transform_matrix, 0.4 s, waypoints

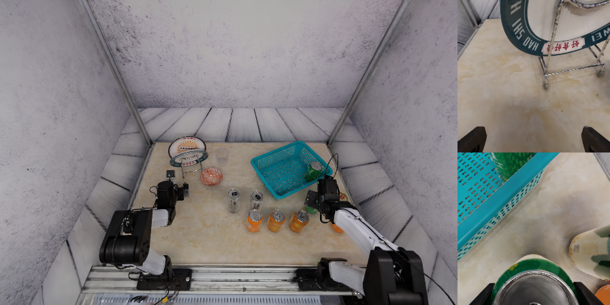R 299 -347 94, 56 -24 -79, -38 -92 0, 66. L 384 325 81, 87 9 -48, 8 -100 -6, 88. Camera -125 53 898, 66 1 -75, 0 -100 -1
right matrix: 0.730 -0.385 0.565 0.299 -0.303 -0.923 -0.237 -0.347 0.612 0.002 -0.791 0.094; gripper: 0.066
left matrix: 0.485 0.075 0.871 0.384 -0.015 -0.995 0.094 0.325 0.874 -0.058 -0.482 0.081; gripper: 0.088

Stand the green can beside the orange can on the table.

right matrix: 0.723 -0.383 0.574 0.301 -0.302 -0.924 -0.236 -0.348 0.621 -0.003 -0.784 0.100; gripper: 0.082
left matrix: 0.484 0.076 0.872 0.384 -0.015 -0.995 0.095 0.325 0.875 -0.059 -0.481 0.081
